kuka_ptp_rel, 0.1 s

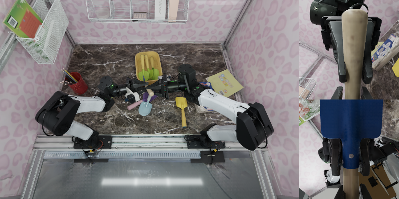R joints 34 70 38 14 -55 104, 199 -3 235, -1 98 -18, -49 -17 -85, 18. L joints -32 82 24 63 50 56, 229 11 217, 14 -99 6, -50 -12 -86, 22. Camera -185 -8 877, 46 0 -89, 0 -100 -1

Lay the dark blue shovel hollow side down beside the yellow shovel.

R: GRIP(0.0)
L: PTP_REL {A1 0.01, A2 -0.21, A3 0.11, A4 -0.60, A5 -0.02, A6 0.31}
L: GRIP(46.2)
